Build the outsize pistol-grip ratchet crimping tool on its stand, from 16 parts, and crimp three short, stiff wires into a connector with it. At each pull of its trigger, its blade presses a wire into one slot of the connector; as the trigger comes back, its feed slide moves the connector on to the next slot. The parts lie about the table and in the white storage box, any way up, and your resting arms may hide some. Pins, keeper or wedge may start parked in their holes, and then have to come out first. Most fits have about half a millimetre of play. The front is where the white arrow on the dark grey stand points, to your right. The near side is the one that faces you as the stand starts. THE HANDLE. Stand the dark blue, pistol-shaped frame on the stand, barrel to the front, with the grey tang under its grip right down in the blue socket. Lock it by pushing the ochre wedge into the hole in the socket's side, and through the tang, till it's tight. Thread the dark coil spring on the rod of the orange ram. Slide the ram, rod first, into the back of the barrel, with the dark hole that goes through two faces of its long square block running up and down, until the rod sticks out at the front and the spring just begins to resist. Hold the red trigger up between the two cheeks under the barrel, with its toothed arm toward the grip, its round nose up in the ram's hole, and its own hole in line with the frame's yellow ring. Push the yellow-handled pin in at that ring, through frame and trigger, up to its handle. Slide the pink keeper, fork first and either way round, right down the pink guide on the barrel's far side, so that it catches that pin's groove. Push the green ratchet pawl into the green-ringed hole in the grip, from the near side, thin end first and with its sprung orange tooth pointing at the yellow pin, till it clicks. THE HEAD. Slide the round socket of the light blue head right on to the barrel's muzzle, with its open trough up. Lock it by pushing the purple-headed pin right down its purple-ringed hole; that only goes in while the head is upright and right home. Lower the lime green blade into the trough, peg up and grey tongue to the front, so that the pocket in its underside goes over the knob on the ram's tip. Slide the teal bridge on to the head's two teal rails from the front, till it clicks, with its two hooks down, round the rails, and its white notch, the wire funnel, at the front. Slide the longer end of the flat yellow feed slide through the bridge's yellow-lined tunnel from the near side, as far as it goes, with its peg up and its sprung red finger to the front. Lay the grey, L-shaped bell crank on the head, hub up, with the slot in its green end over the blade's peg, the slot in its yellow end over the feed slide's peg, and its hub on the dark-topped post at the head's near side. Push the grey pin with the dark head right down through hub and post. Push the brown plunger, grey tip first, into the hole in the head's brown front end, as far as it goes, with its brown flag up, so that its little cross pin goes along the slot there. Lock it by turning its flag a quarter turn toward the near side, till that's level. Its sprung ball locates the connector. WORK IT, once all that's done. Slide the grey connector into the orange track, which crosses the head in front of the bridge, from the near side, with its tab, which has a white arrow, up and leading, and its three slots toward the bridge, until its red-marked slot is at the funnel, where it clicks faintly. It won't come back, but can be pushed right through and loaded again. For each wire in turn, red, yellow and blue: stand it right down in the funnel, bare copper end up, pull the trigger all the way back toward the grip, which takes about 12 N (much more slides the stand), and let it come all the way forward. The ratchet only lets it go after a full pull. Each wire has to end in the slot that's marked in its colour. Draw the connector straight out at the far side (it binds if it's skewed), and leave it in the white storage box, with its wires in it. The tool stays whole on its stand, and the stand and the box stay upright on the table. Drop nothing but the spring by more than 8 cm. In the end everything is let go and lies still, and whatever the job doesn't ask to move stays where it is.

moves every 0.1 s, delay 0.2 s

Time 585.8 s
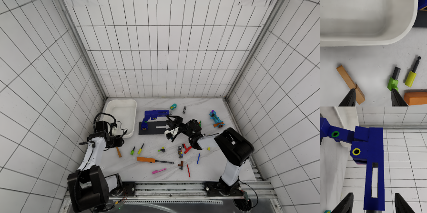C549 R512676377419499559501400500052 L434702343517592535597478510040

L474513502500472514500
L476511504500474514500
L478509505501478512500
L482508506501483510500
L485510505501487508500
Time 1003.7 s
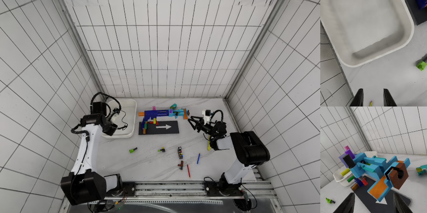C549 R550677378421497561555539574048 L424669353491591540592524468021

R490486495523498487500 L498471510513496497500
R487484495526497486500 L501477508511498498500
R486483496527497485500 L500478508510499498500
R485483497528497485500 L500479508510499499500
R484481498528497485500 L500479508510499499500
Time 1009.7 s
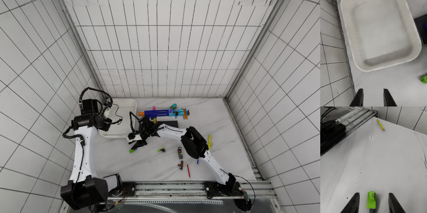C549 R452705340423548458449495586036 L421659355490584553594525478021

R500510496497500497500
R500507496498500498500
R500503497
R500501498
hold
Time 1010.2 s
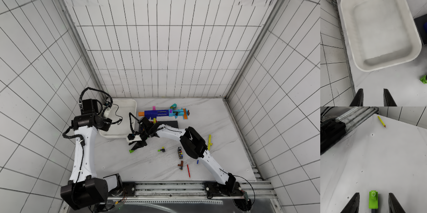C549 R452707339425549456449499586036 L421659355490584553594525478021

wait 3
R498510500
R495520499500500501500
R493528497
R492530494499500500500
R493521495
R495508498
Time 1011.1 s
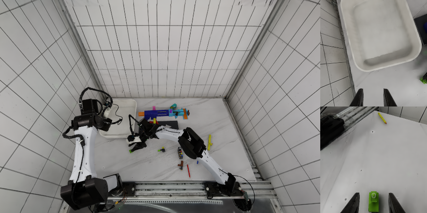C549 R451714338425549456449501586036 L421659355490584553594525478022

R496500502
R497497503
R498498503
R499498503501500501464
R499498502501500501464
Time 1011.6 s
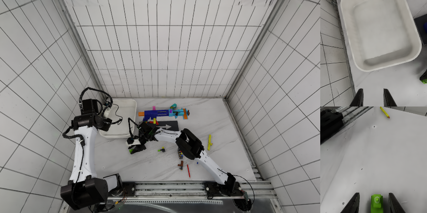C549 R450717337425549455449501586036 L421659355490584553594525478022

R499498502501500501487
R499498502501500501492
R499498502501500501492
R499499502501500501492
R499484502
R500469502
R500469502
R500472502
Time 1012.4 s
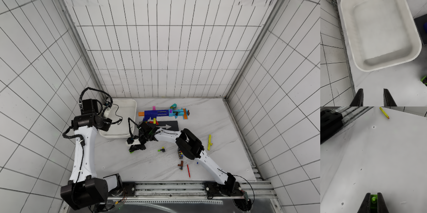C549 R449716337425549455449502586008 L421659355490584553594525478022

R500475501
R500476501
R499475501502500503493
R499475502502500503493
R498476501502500503493
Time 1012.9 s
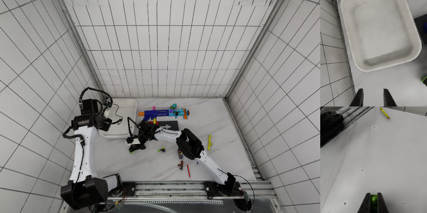C549 R450715336426550455449503586008 L421659355490584553594525478022

R499481501502500503493
R499489501
hold
R501505499
R501506499
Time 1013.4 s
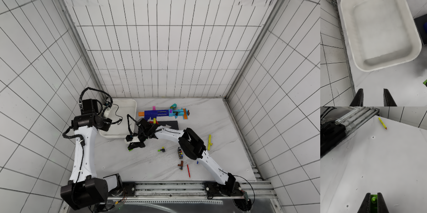C549 R449708337424548456449499586008 L421659355490584553594525478022

R501506499
R501506499
R501506499
R501506500
R501506500
R501505499
R500505499
R506492506500502498493
R512477514501504498493
R522462523497507495493
R531444534494511494493
R535430539493513495493
R537424538492513496493
R539426530491511497493
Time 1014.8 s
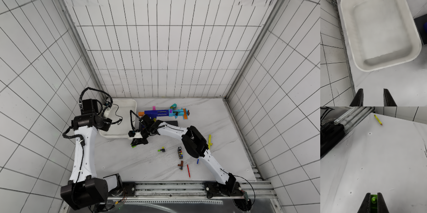C549 R457700346424551460457506590008 L421659355490584553594525478022

R541432523490510497493
R545437518489508498493
R547437516490507500493
R545444514493505502493
R542452512497504503492
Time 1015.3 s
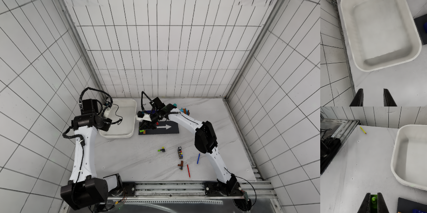C549 R472677361420551469472513595008 L421659355490584553594525478022

R539459510499502503492
R526468504500500503492
R527470505502500503492
R531472506503501503492
R537469509504502504492
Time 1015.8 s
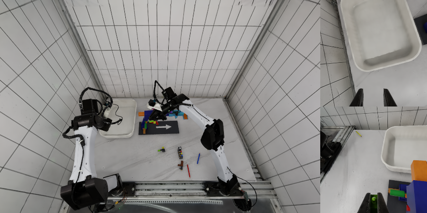C549 R485667369417550474479514597008 L421659355490584553594525478022

R531469507504501504492
R532469507505501504492
R532472506506501504492
R536472508506502504492
R529473504505501504492
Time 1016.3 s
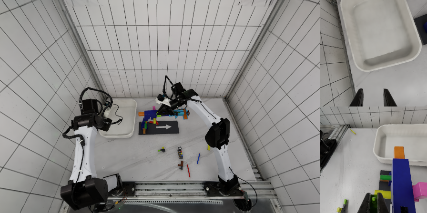C549 R498662376416550481484509598008 L421659355490584553594525478022

R532476506506502503492
R533480506507501502492
R538480509509502502492
R531481507508501502492
R533487510507503502492
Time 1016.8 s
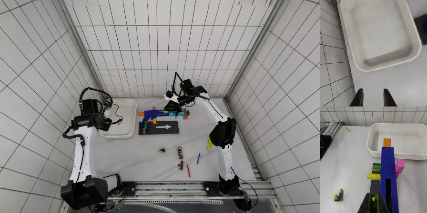C549 R510658382414550488488503599008 L421659355490584553594525478022

R532494508504503501492
R532497506503503501492
R526495503502502501492
R516502500
R505505496499499502492
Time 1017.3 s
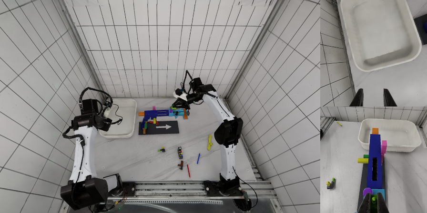C549 R523659389414550497494496600008 L421659355490584553594525478022

R500508494499499503492
R499504495500499503492
R498497496501499504492
R498491497502499504492
R498492496502499504492
